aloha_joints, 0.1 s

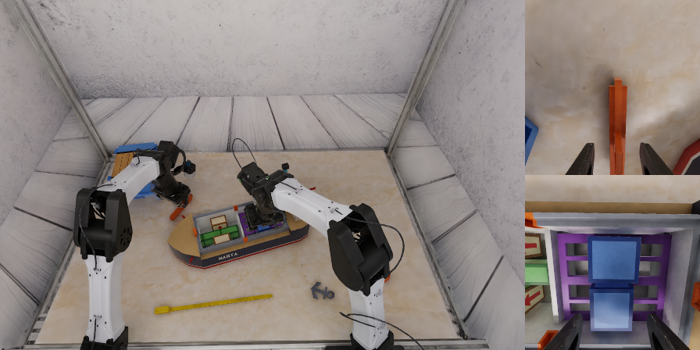R joints 38 113 93 -56 6 20, 355 -58 97, 25 7 -97, 28 -96 1, 61. L joints -9 130 108 -59 4 21, 472 226 48, 15 -8 -98, -50 -87 0, 39. Camera -136 -49 865, 66 -1 -75, -2 -100 -1
[-0.149, 2.265, 1.892, -1.037, 0.066, 0.368, 0.42, 0.655, 1.972, 1.616, -0.976, 0.101, 0.342, 0.66]

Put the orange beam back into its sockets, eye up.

[-0.151, 2.274, 1.880, -1.025, 0.066, 0.365, 0.41, 0.656, 1.950, 1.648, -0.994, 0.097, 0.344, 0.67]
